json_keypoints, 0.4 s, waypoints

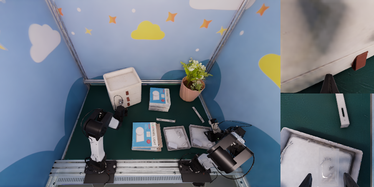R 209 -462 61, 60 11 -79, 16 -99 -2, 48. L 441 202 44, 90 -1 -44, -1 -100 -1, 0. Camera -127 59 897, 65 -1 -76, 0 -100 1
{"right": {"points": [137.5, -475.7, 156.0, 203.9, -429.0, 61.3, 214.8, -496.0, 60.2]}, "left": {"points": [333.3, 202.7, 96.7, 441.2, 191.9, 44.2, 441.4, 211.9, 44.4]}}

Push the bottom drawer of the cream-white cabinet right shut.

{"right": {"points": [137.7, -475.6, 156.0, 204.0, -429.3, 61.3, 214.8, -495.5, 60.2]}, "left": {"points": [336.2, 205.2, 100.2, 445.7, 192.9, 51.5, 446.2, 212.9, 51.7]}}
